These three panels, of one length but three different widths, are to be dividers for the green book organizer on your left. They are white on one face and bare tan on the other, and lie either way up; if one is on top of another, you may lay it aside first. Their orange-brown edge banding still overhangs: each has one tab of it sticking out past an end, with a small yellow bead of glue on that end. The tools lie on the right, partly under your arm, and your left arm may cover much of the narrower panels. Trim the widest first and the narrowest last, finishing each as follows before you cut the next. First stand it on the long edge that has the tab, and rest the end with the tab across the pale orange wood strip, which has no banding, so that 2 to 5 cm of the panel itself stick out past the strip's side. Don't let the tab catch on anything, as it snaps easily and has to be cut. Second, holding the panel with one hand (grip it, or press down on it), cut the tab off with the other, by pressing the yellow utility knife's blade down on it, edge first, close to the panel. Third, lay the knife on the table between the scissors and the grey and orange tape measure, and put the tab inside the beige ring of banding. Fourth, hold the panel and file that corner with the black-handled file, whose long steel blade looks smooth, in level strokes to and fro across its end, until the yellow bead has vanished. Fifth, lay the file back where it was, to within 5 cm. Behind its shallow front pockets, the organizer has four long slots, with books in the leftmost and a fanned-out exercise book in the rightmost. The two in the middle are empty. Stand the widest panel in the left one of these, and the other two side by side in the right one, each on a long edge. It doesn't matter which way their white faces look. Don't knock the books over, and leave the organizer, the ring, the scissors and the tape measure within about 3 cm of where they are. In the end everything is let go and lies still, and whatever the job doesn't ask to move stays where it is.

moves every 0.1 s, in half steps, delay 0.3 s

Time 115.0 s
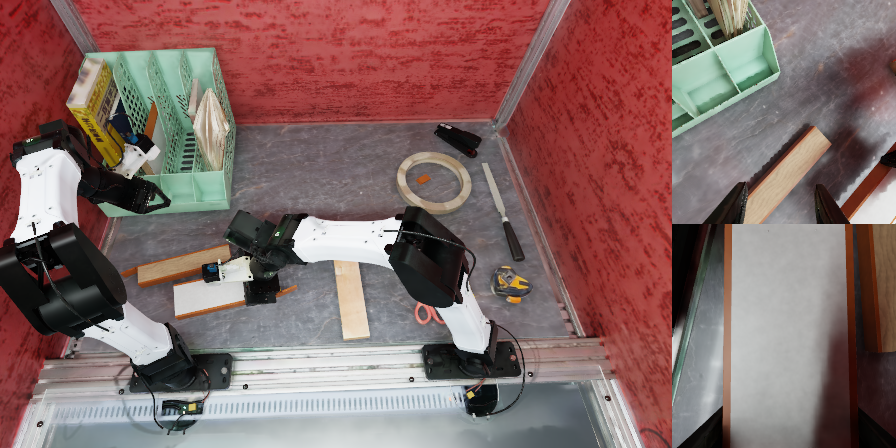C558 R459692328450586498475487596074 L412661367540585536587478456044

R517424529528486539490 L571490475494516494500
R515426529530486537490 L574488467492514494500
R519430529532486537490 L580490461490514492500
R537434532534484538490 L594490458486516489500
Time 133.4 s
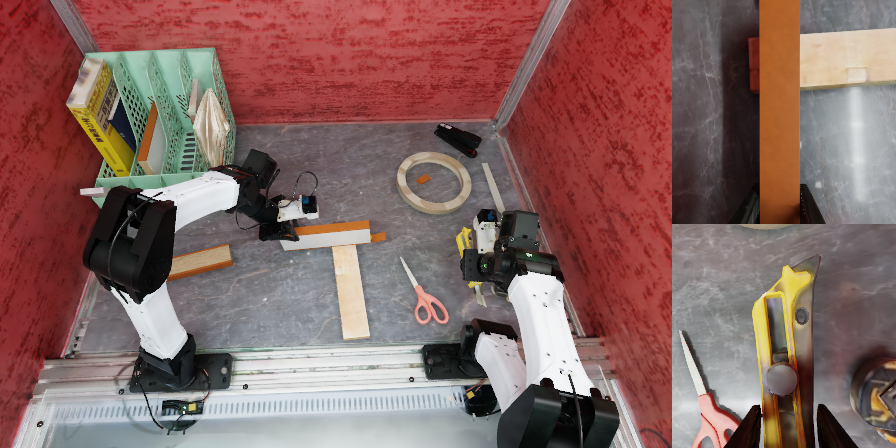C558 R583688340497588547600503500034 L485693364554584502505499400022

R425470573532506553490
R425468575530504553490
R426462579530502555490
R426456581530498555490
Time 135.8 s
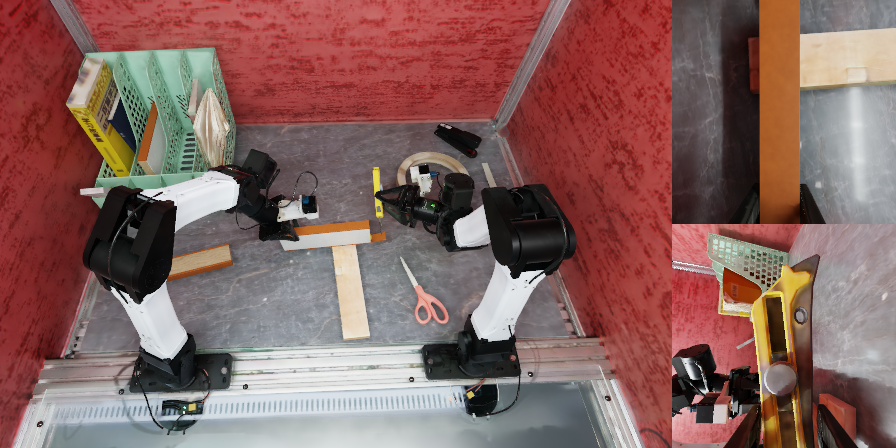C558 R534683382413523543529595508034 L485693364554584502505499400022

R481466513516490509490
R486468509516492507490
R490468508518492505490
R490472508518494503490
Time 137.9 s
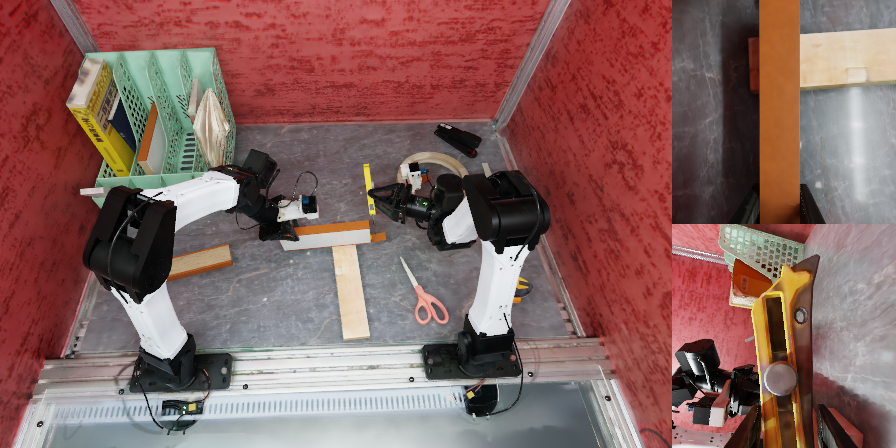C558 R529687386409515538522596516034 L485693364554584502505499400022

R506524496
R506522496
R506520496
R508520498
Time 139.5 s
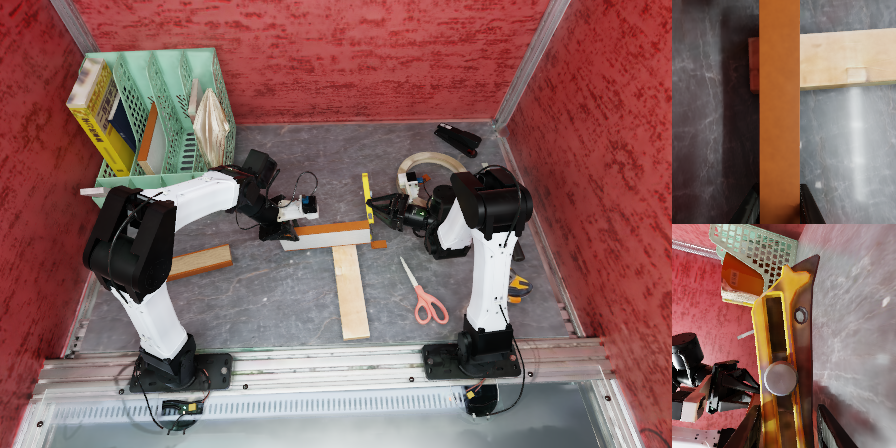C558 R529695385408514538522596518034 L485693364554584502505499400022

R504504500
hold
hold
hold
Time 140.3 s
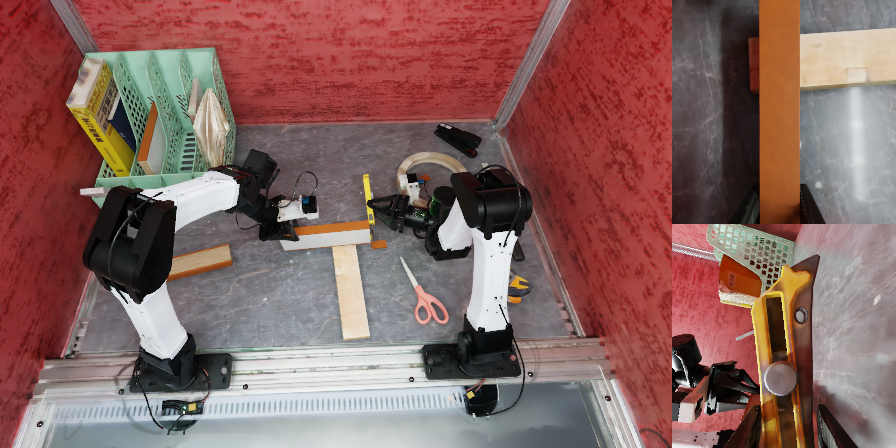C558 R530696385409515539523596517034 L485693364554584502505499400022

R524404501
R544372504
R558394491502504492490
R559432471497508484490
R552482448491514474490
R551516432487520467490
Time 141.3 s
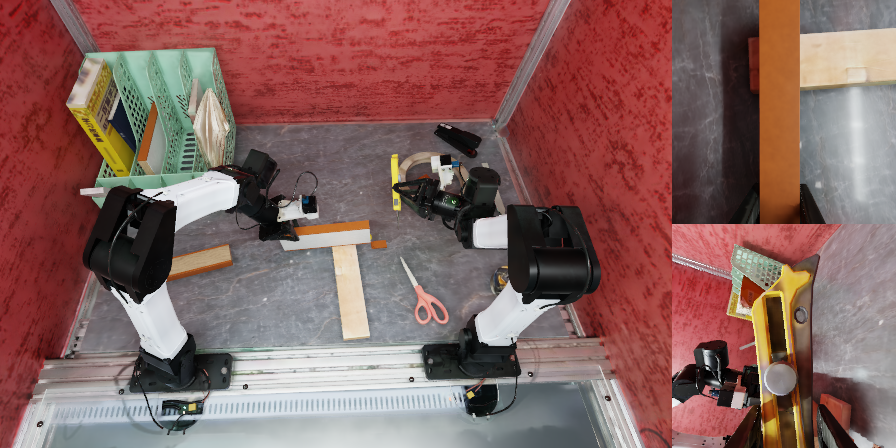C558 R544674380417523551537591519034 L485693364554584502505499400022

R561536435486522449490
R561538433482520449490
R559540427480518449490
R559540425478514447490
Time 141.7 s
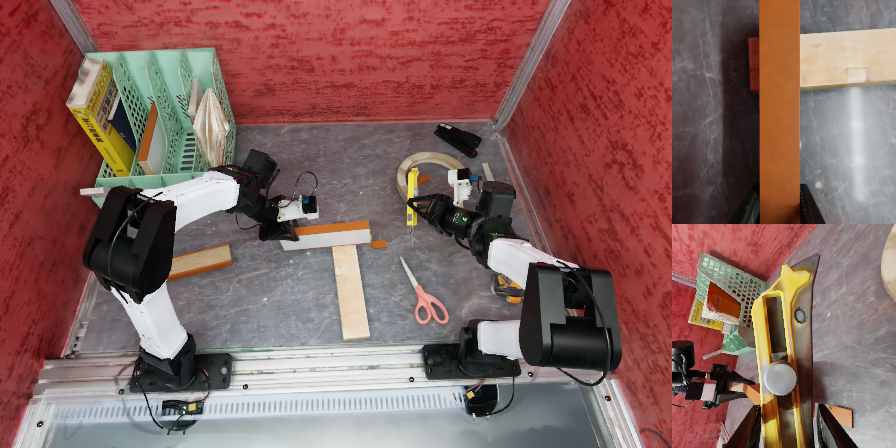C558 R553675371432539563558580513034 L485693364554584502505499400022

R557536424476512447490
R559534425474508447490
R559522429474506447490
R559512433476502447490
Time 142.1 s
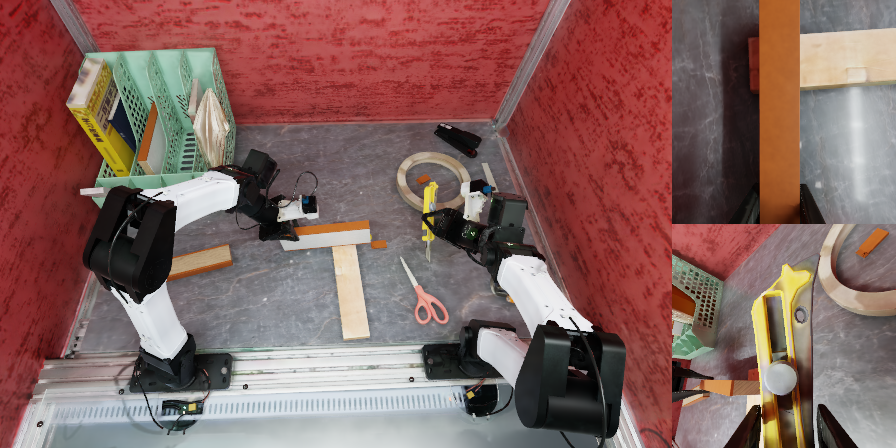C558 R562679362452556567578563503034 L485693364554584502505499400022

R557506432474498449490
R557508430472496449490
R557508428472496449490
R555506428472494449490
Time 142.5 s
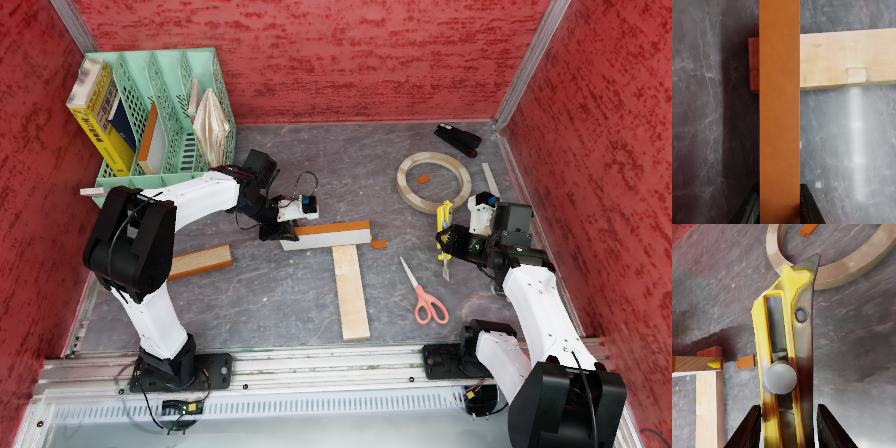C558 R571683353471574561591540495034 L485693364554584502505499400022

R551512432474494455490
R547518438474494459490
R536538452479496469490
R528556461485498475490
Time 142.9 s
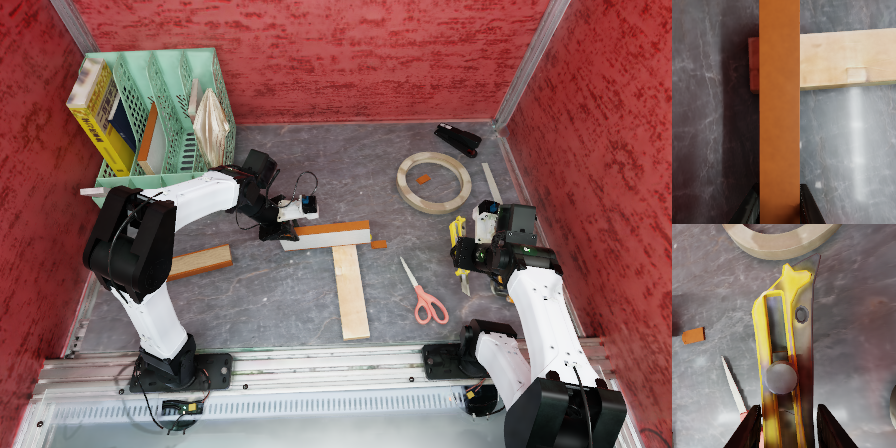C558 R579686345490585551599515493034 L485693364554584502505499400022

R515570471489498485490
R509566482494500492490
R504546500
R502534508506500498490
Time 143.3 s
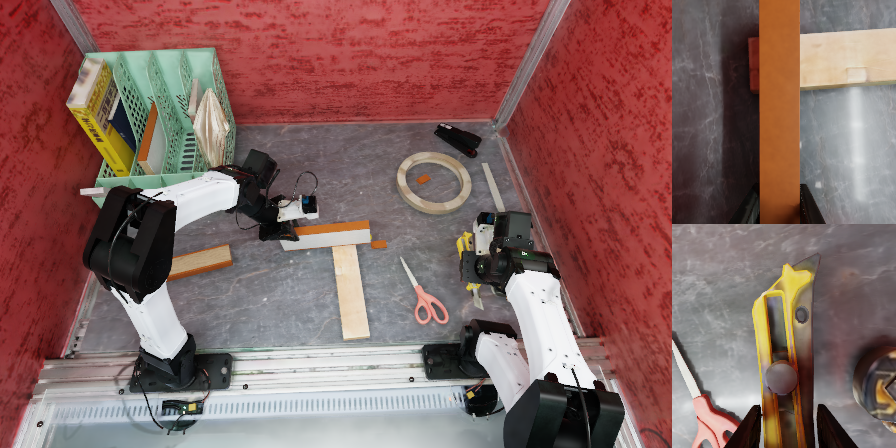C558 R584693338503591542600499495034 L485693364554584502505499400022

R500526510506500498490
R500522508
R498510506
R498508504
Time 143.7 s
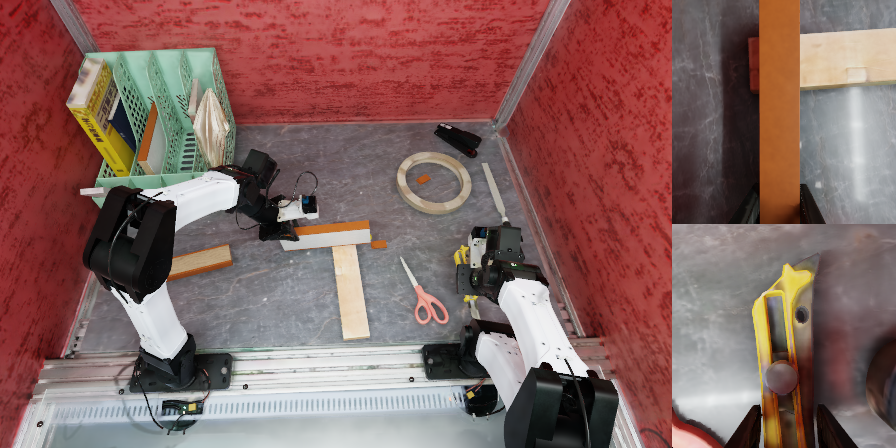C558 R585702336505592540600497495034 L485693364554584502505499400022

R498508502
R496514500
R496516498
R496516498
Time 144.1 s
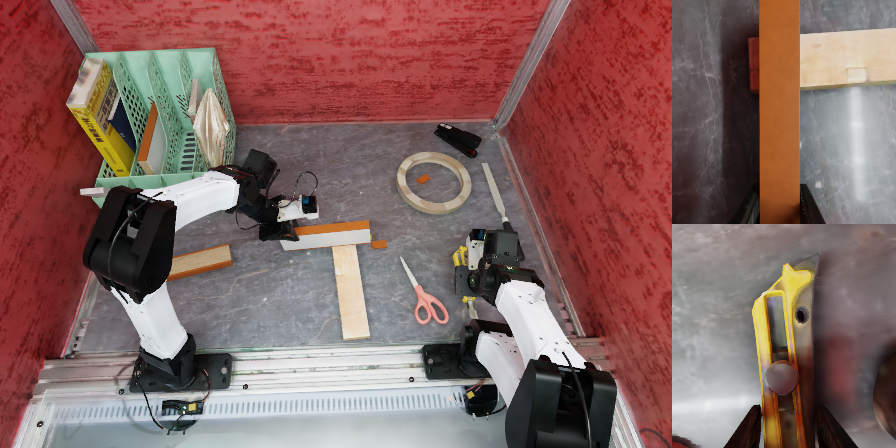C558 R585705337506591542600496495034 L485693364554584502505499400022

R496510500
R496504500
R496500498
R496500496
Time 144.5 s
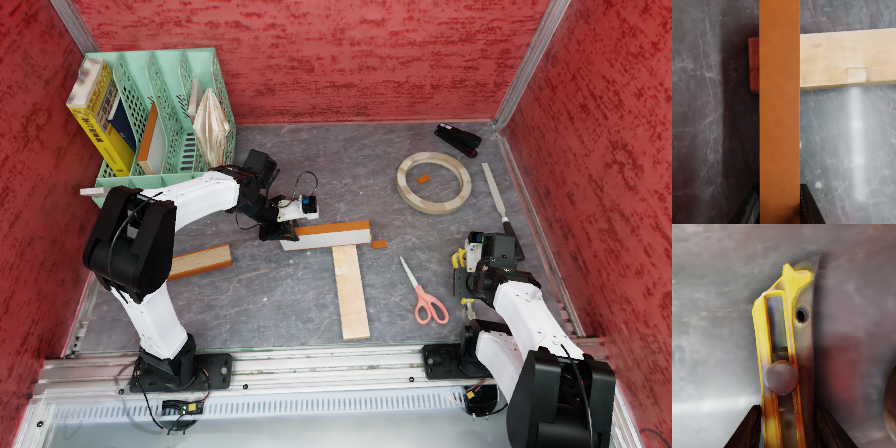C558 R585708337506591542600496495034 L485693364554584502505499400022

R496500494
R496500494
R496502494
R496502492
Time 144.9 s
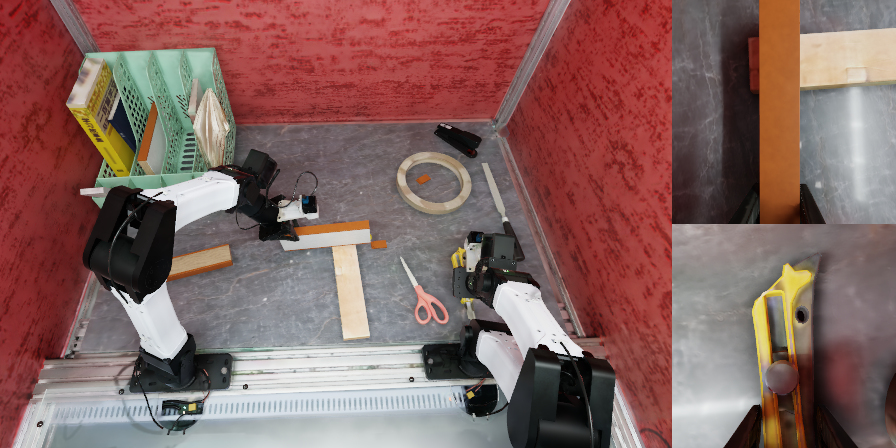C558 R585708338506590543600496495034 L485693364554584502505499400022

R498502494
R498502494
R498502494
R498502494
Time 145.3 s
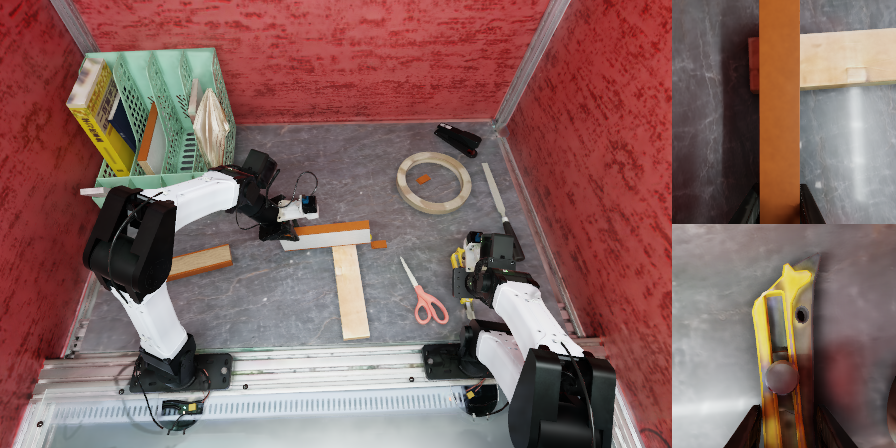C558 R585708338506590542600496496034 L485693364554584502505499400022

R498502494
R500502496
hold
hold
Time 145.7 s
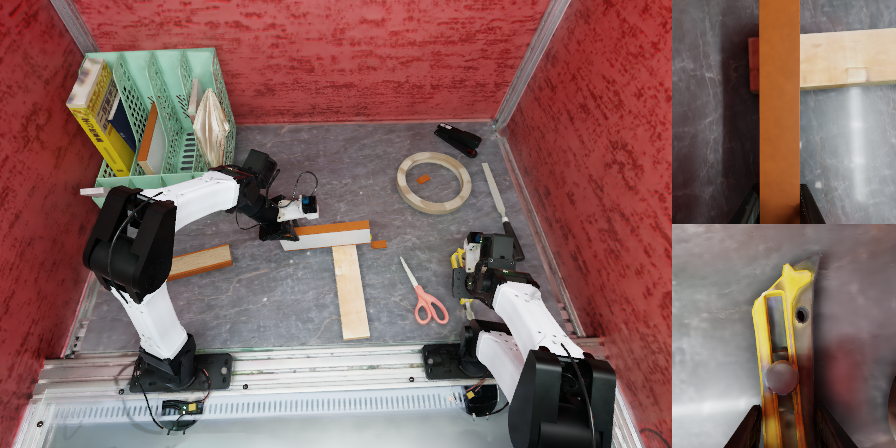C558 R585708338505590542600496495034 L485693364554584502505499400022

R500502498500500500517
R500500498500500500517
R500502498500500500515
hold
R502498504
R502498504
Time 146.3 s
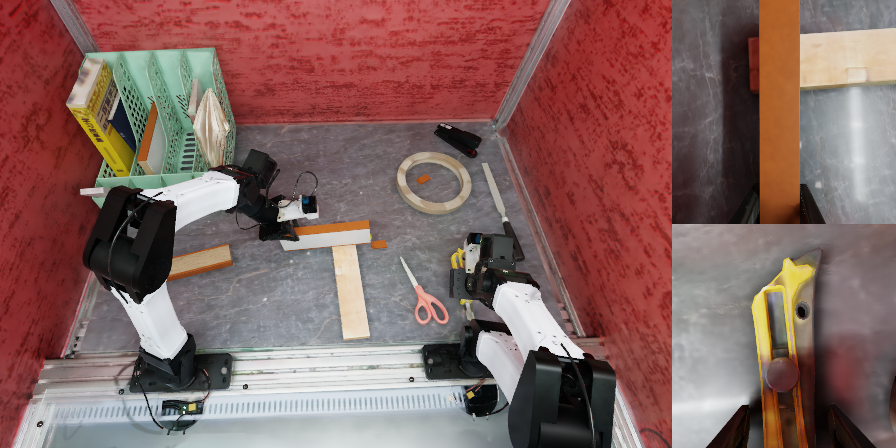C558 R585709337505591541600496495049 L485693364554584502505499400022

R502462504
R500424504
R489414512498508506490
R477424517495514512490
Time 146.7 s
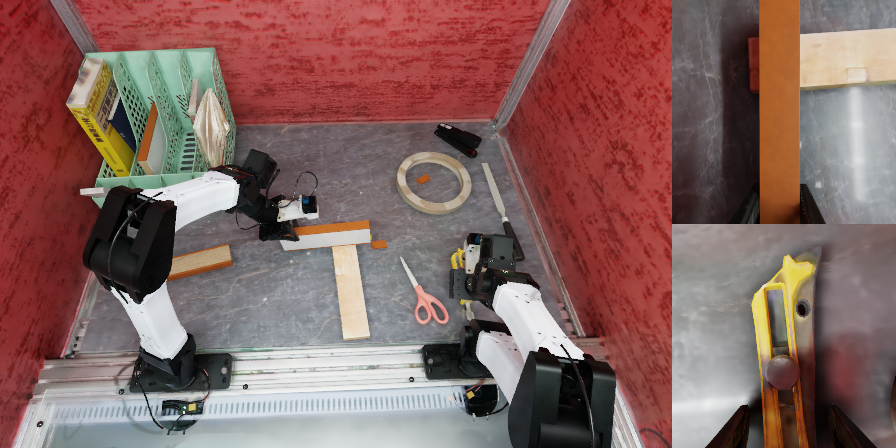C558 R585709336505591541600496495050 L485693364554584502505499400022

R461466512485526523495
R452494510481534529500
R449496520483542533500
R449488532489548534500
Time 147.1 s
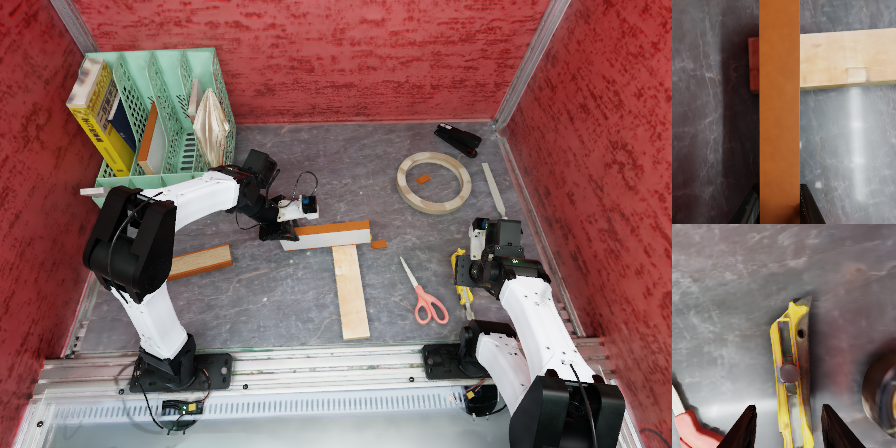C558 R583696340504590544600500493040 L485693364554584502505499400022

R448482540491550534500
R444482544491550534500
R442482547491550532500
R442484547491550532500
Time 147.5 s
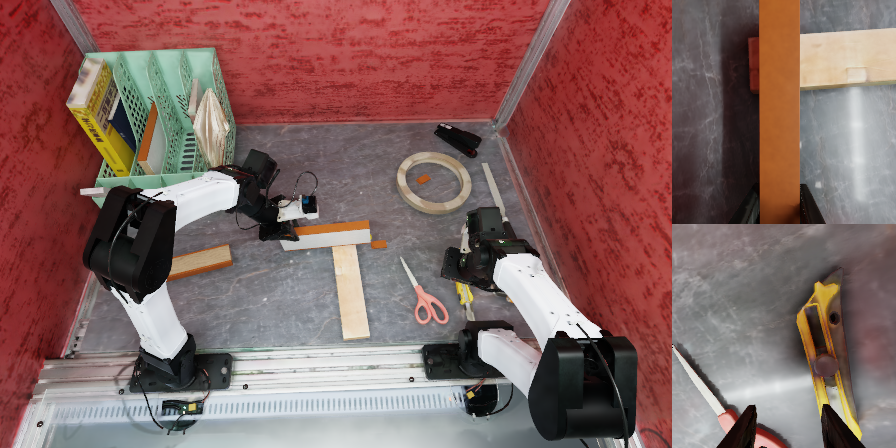C558 R575698341497595531596511475040 L485693364554584502505499400022

R442482547489550530500
R442484547487550529500
R440484545485550527500
R440486545483550527500
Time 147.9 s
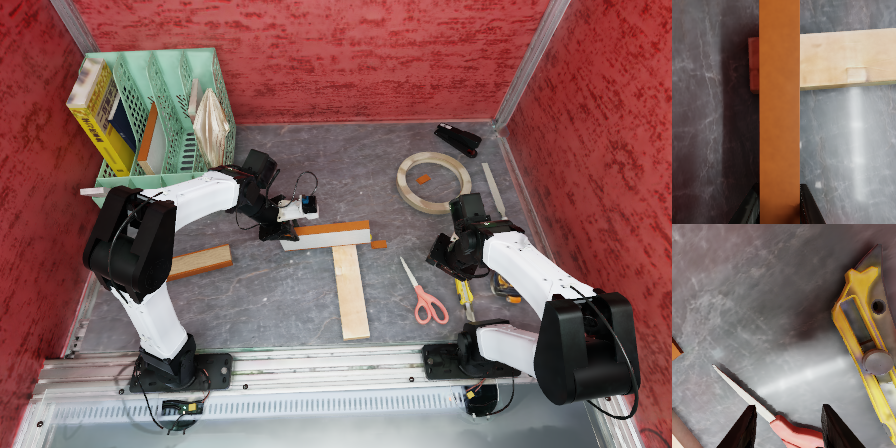C558 R567698345490597524586520454040 L485693364554584502505499400022

R440486541481548525500
R440488541479548523500
R438488539477548521500
R440490535475548521500
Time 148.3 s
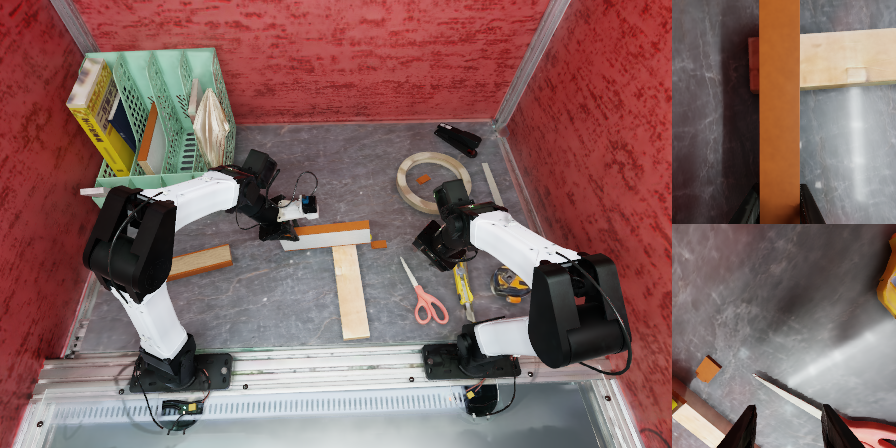C558 R559698351484597518571524434040 L485693364554584502505499400022

R441492531471548519500
R443492528469548517500
R459494516475536511500
R463494512478532509500
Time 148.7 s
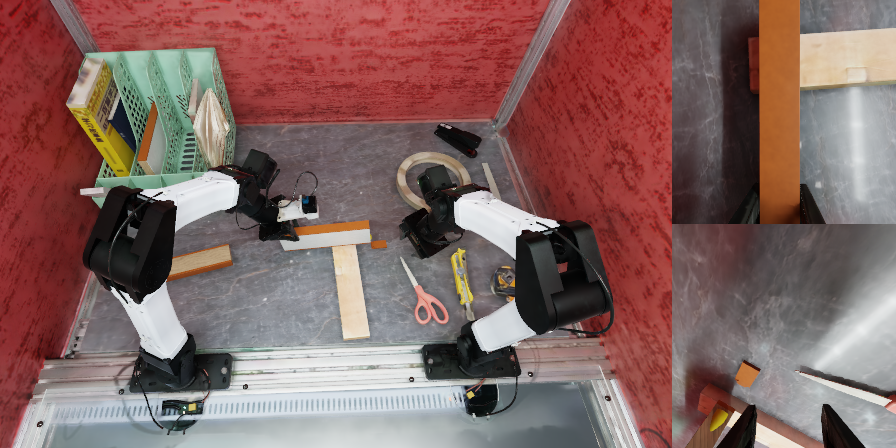C558 R551697357477597512552522418040 L485693364554584502505499400022

R468496511478530507500
R465496514476528507500
R474498509482520505500
R478498505484518503500
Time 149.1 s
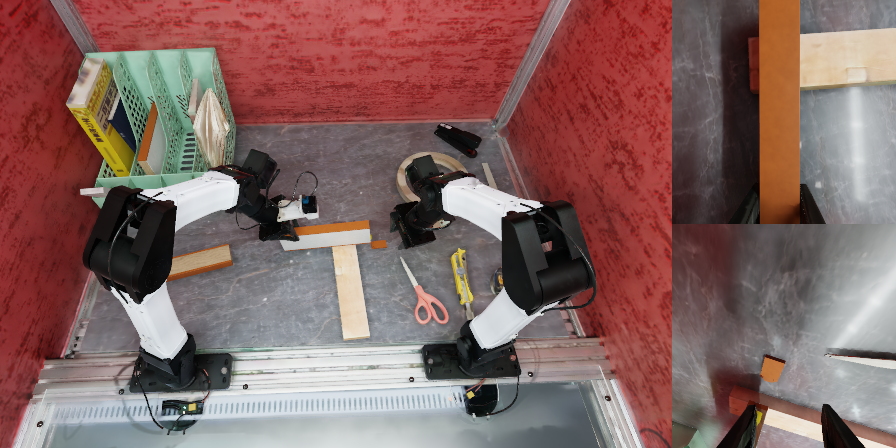C558 R544696361473596506535516408040 L485693364554584502505499400022

R480498499484516503500
R478498505484516503500
R478498505484516503500
R478498505484514503500
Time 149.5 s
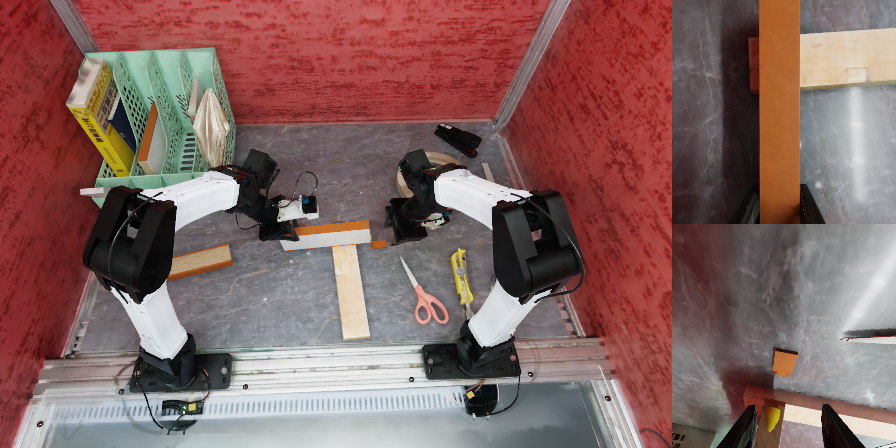C558 R541696363471596503525510404040 L485693364554584502505499400022

R478500503484514503500
R482500501486510501500
R488500497490508502500
R492500496492504500500
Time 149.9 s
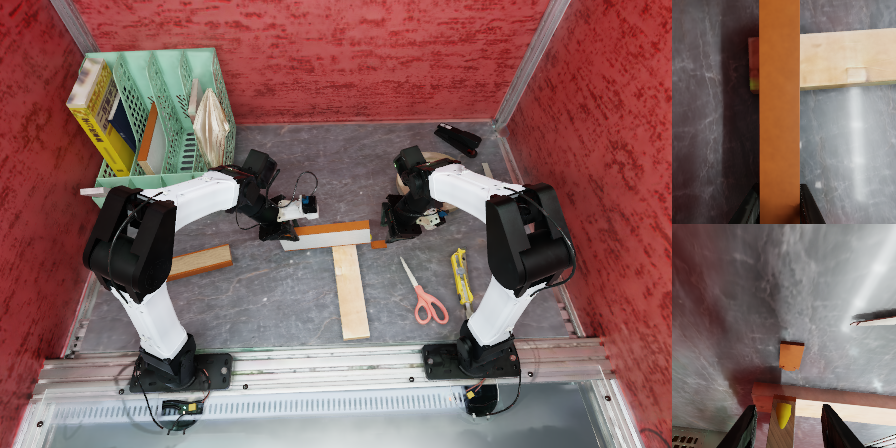C558 R538696365469595500518506402040 L485693364554584502505499400022

R494500496494502500500
R496500496494500500500
R496500496
R496500498
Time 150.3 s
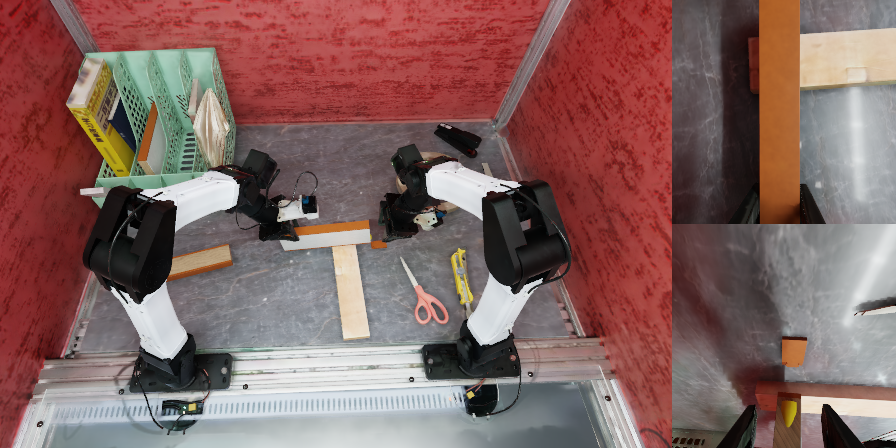C558 R537696365468595499514503401040 L485693364554584502505499400022

R496500498
hold
hold
hold
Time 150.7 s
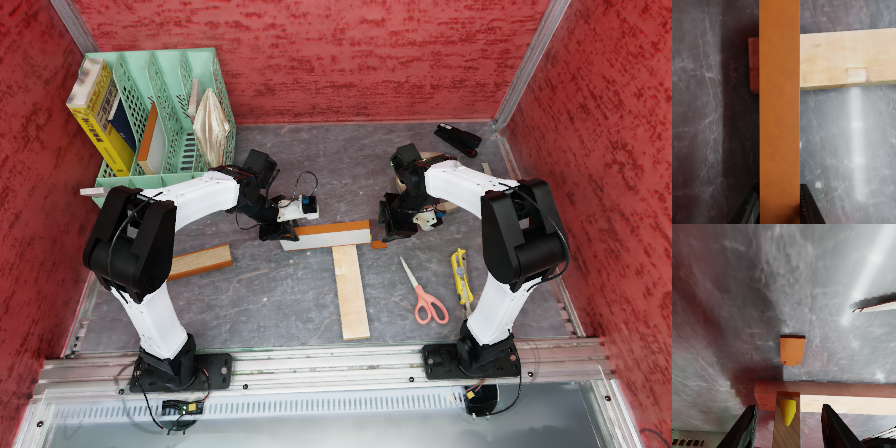C558 R536696365468595497514502401040 L485693364554584502505499400022

hold
hold
R496522500500504500500
R492540498
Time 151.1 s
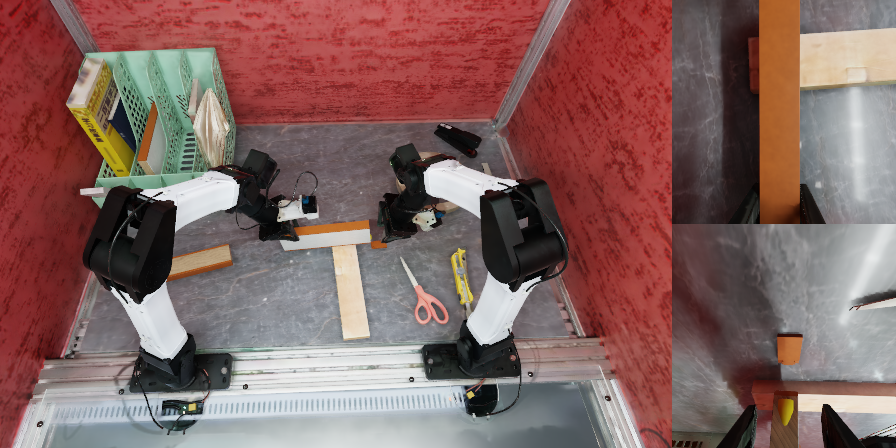C558 R536696365468595496515501401040 L485693364554584502505499400022

R490544496498504500500
R494548496
R498542498
R502538500
R502534498
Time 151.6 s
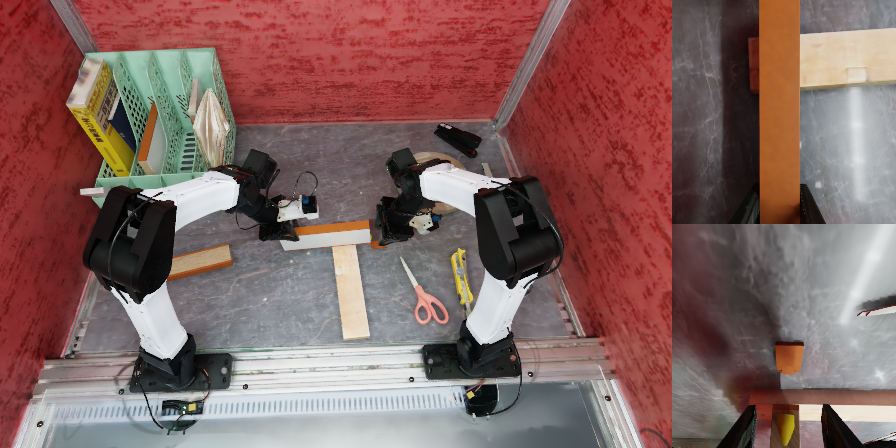C558 R535700364468595495513499401040 L485693364554584502505499400022

R502532498
R502524496
R502524496
R502524494
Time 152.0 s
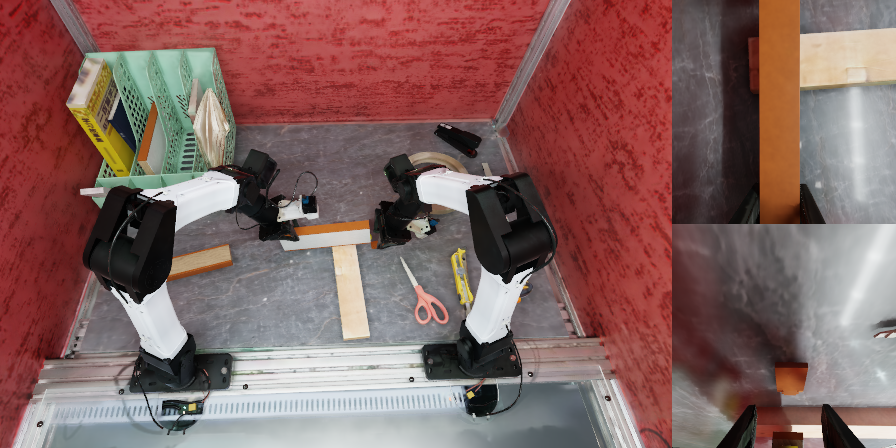C558 R535705365468595495513499401040 L485693364554584502505499400022

R502528494
R504526492
R504520492
R502512492
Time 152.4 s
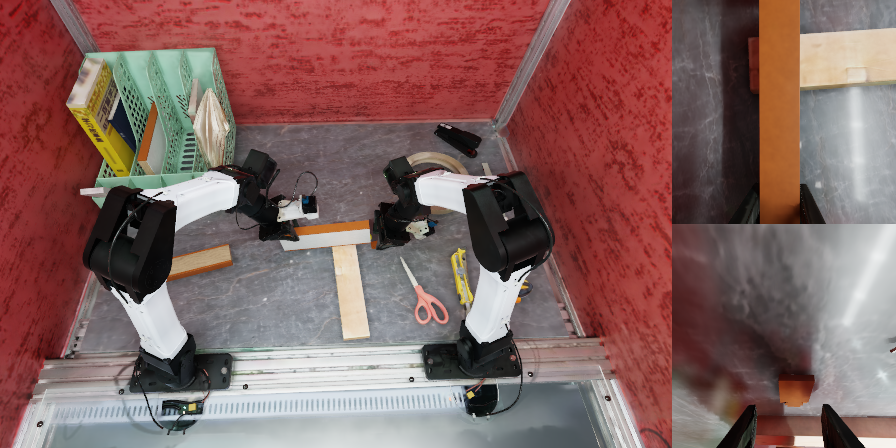C558 R534707365468595496513500401040 L485693364554584502505499400022

R502510492
R504510492
R504510490
R504508492
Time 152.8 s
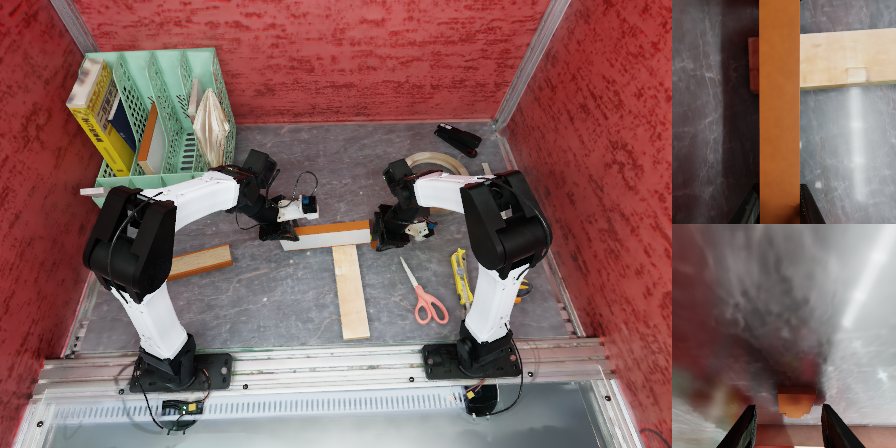C558 R534709365468595496512500401040 L485693364554584502505499400022

R502504496
R502504496
R502504494
R502504494
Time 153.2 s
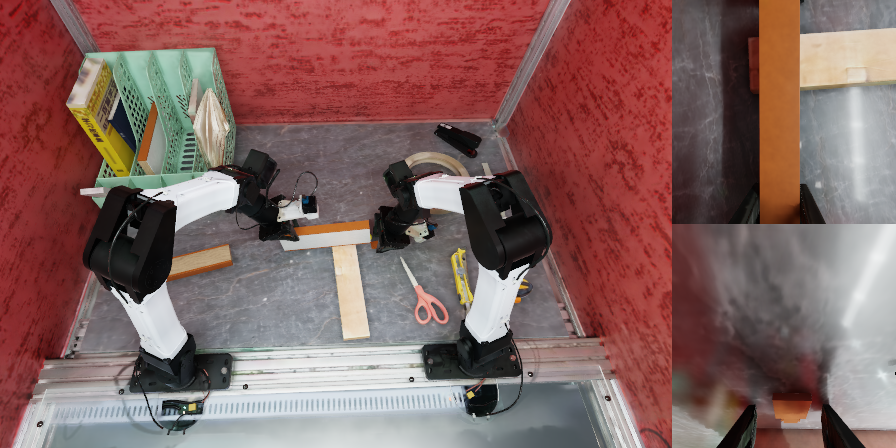C558 R535709365468595496512500401040 L485693364554584502505499400022

R502504494
R502504496
R502504494
R502504494
R502504494
R502504494
R502504494498500500495
R502504494498500500495
R502504496498500498494
R502504498500500498494
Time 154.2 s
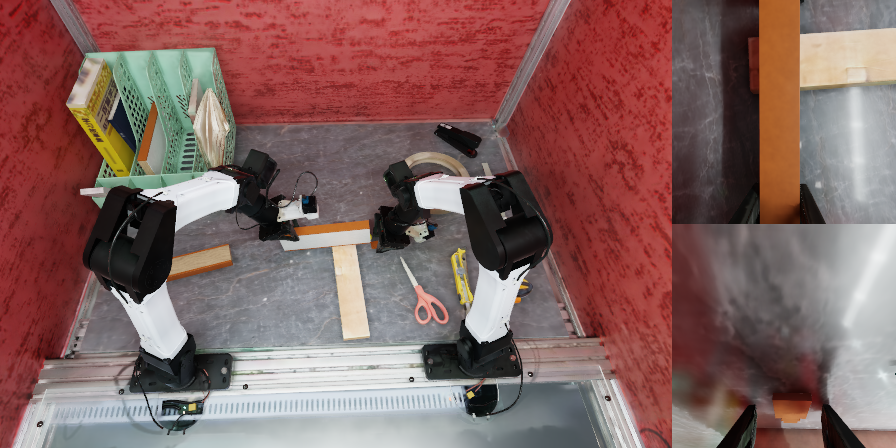C558 R535709365468595496512500401039 L485693364554584502505499400022

R502504500500502498494
R502504502502500500494
R500502504502500500494
R500502504502500498494
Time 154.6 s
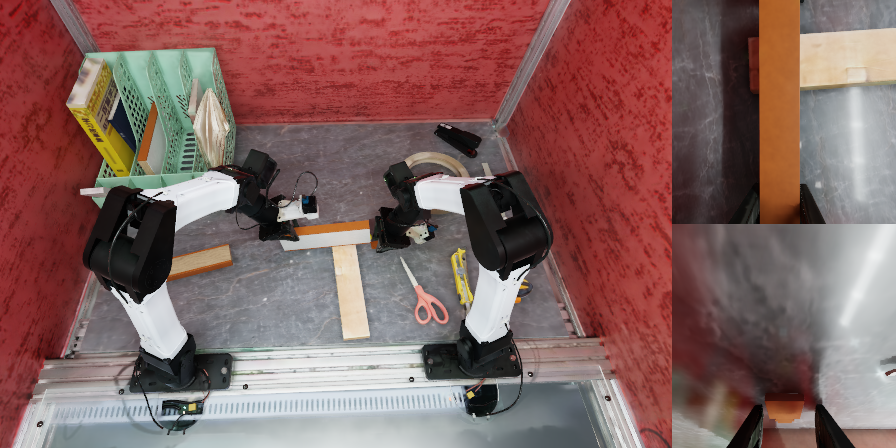C558 R535709364467594495512499401031 L485693364554584502505499400022

R500502508504500498494
R502502508504500498494
R502502508504500498494
R502502508502500498495
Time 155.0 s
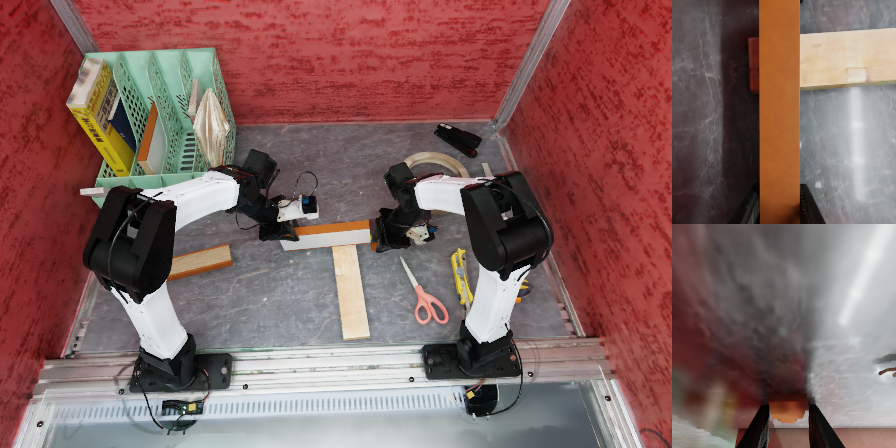C558 R535709363467594494512498401022 L485693364554584502505499400022

R502502508502500498495
R518458507502500498507
R536414508
R551390526508496496500
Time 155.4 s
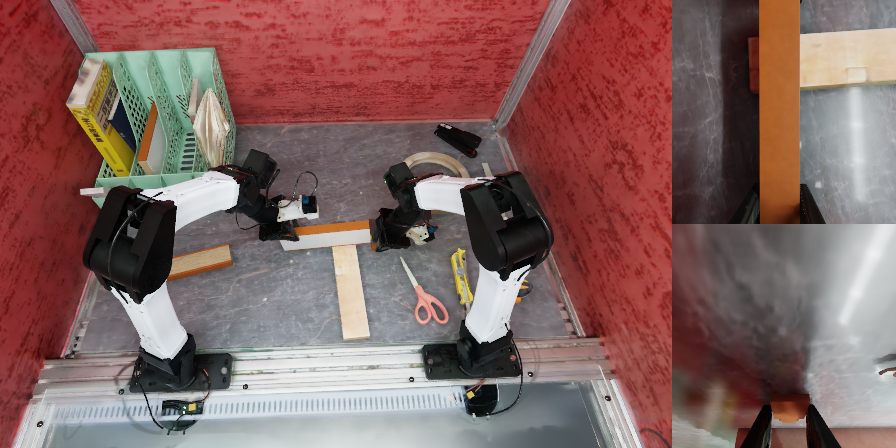C558 R535709363467594494512498401020 L485693364554584502505499400022

R560374543514492495500
R564406551516486493500
R566446547513480489500
R566474547511478484500
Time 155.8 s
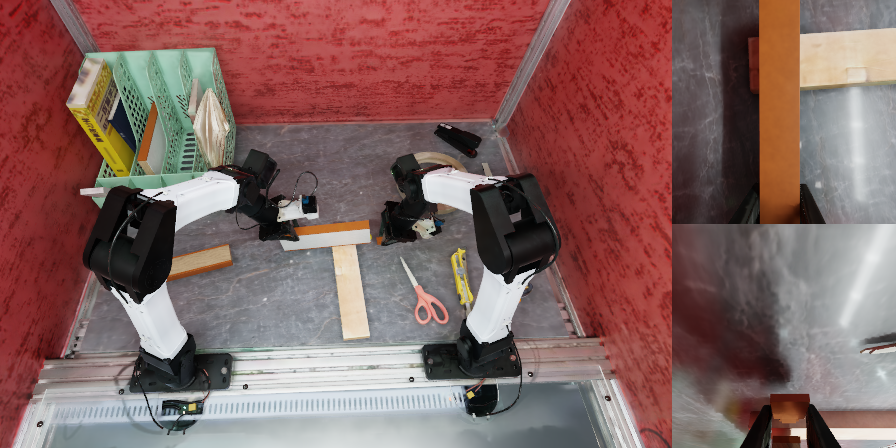C558 R539702367468595497512501401020 L485693364554584502505499400022

R549484534507480488500
R548486540509480488500
R552484546511478488500
R561480563515478487500
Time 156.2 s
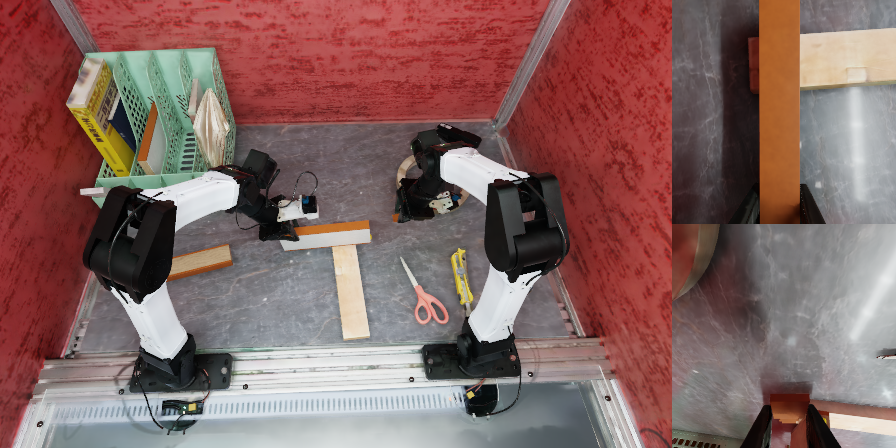C558 R548694377473596504517509402020 L485693364554584502505499400022

R548482550513482489500
R548482548511482486500
R550482552511480486500
R559480569513478485500
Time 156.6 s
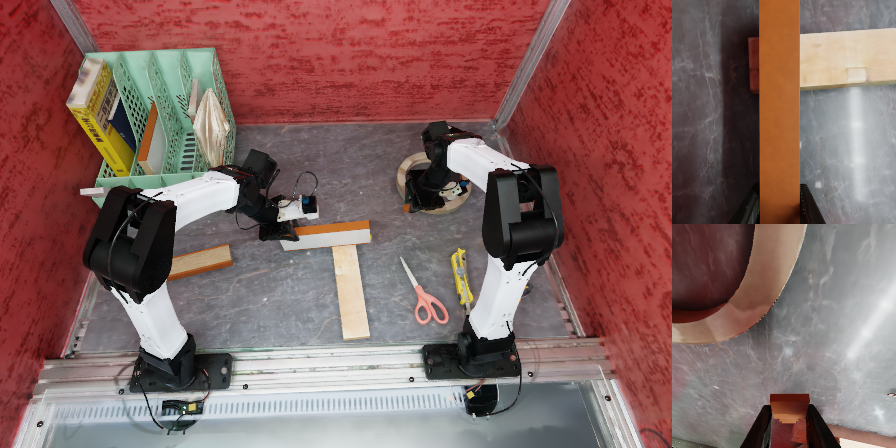C558 R556695385479597508526513404020 L485693364554584502505499400022

R552480552511484486500
R552480550509482486500
R552480550507480484500
R559482565509478482500
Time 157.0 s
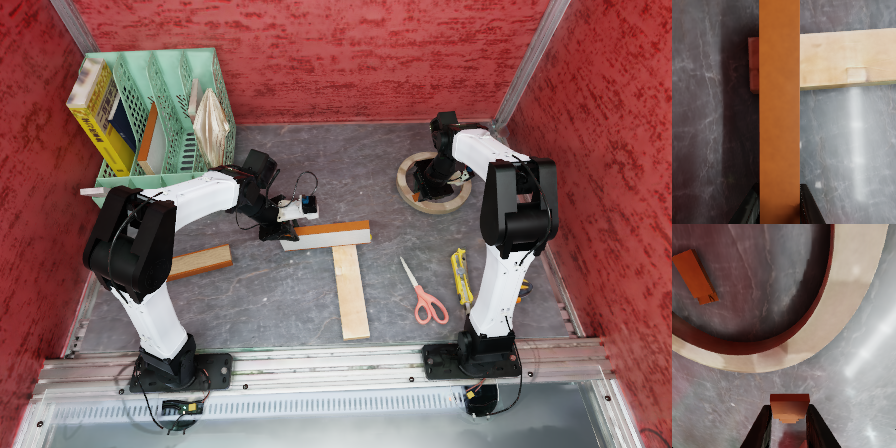C558 R563695394485598512534517407020 L485693364554584502505499400022

R552484548507484486500
R554484544505484484500
R556482548505482482500
R561480565507480480500
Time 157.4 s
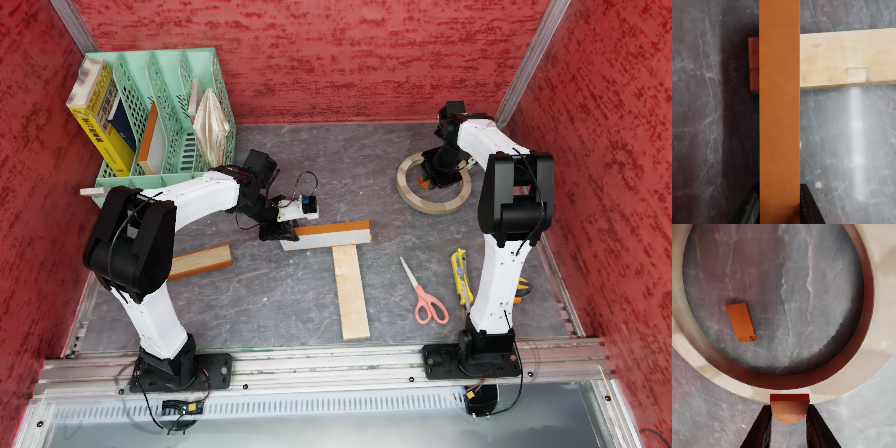C558 R570695404491598516542518411020 L485693364554584502505499400022

R552482546505484484500
R548496536503486486500
R541508528501486486500
R533508525502488490500
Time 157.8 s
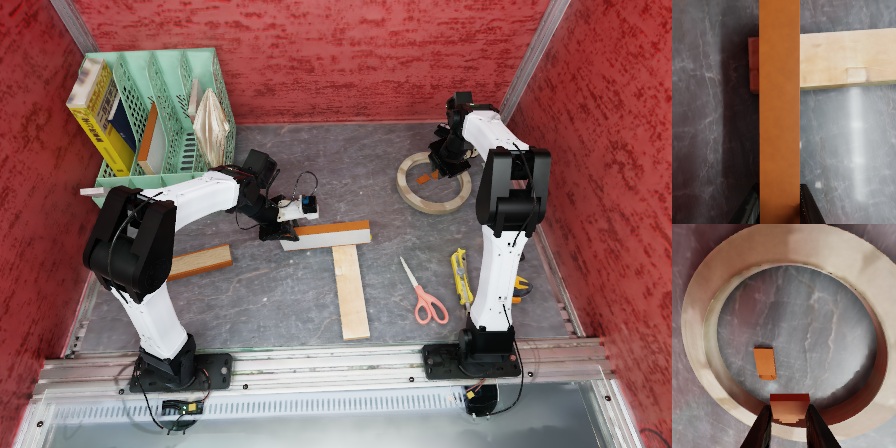C558 R578695413498598520550518415020 L485693364554584502505499400022

R523514517502492494500
R516512511502494496500
R512512511
R510512504
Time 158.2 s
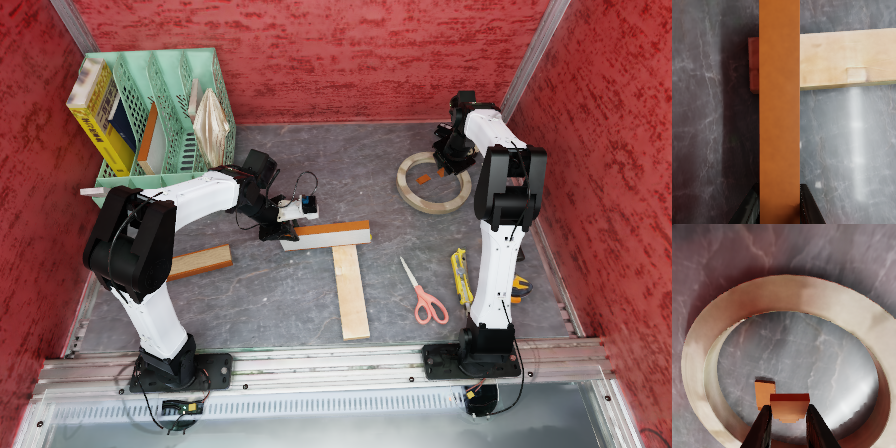C558 R583698417503598519555514418020 L485693364554584502505499400022

R508516500
R508514500
R508514500
R508514500
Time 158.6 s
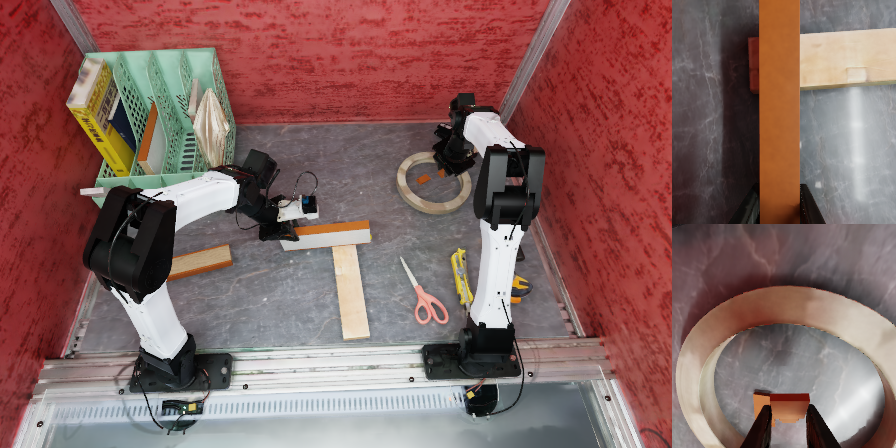C558 R584701418504598521557515419020 L485693364554584502505499400022

R508516500
R508514502
R508510502
R508502500
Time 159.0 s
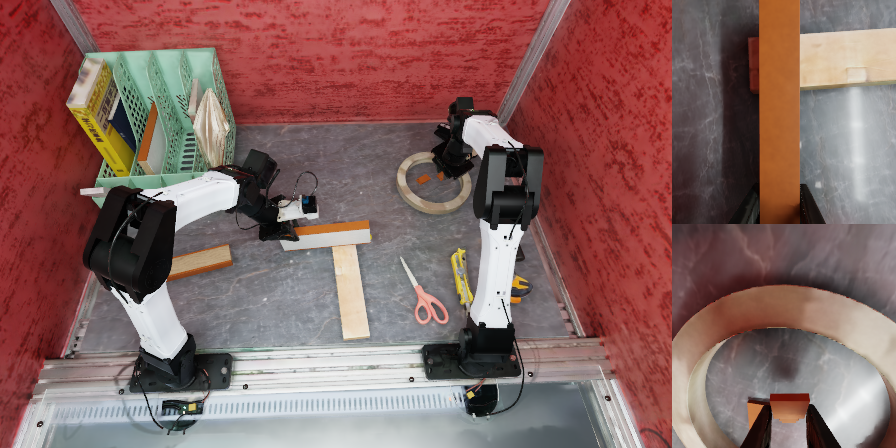C558 R584703418504598521557515419020 L485693364554584502505499400022

R508498500
R508496500
R508496498
R508496498
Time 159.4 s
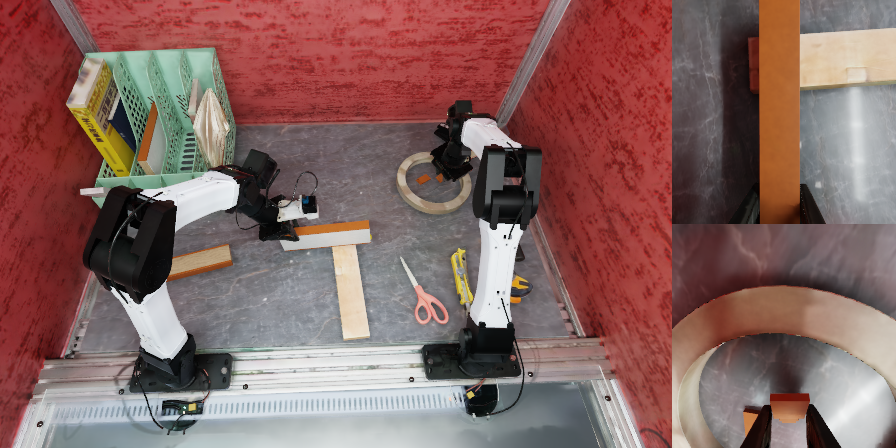C558 R584706418504598521557515419020 L485693364554584502505499400022

R506496498
R504496498
R502496498
R498496500
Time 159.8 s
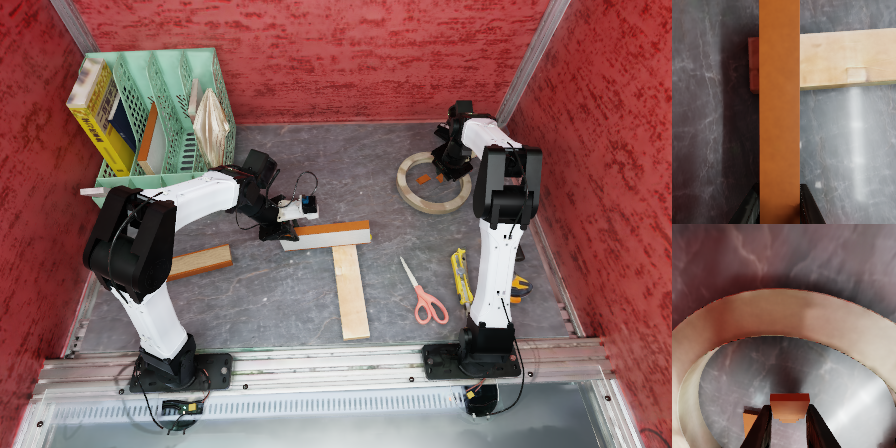C558 R584706418504598521557515419020 L485693364554584502505499400022

R498496500
R498496500
R498496502
R498496504
